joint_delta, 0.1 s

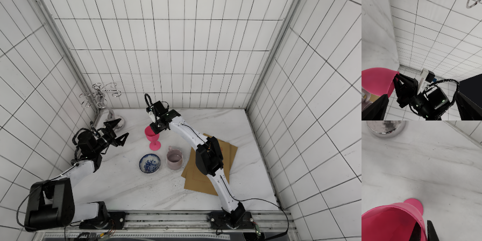R joints 40 134 129 -50 -2 -2, 447 81 156, 41 39 -82, 68 -73 -1, 8. L joints 7 76 32 38 42 -104, 384 242 234, 82 -57 -8, 24 21 95, 93. Camera -126 -59 899, 64 0 -77, 0 -100 0

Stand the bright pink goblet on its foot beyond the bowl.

R500503506479501499529
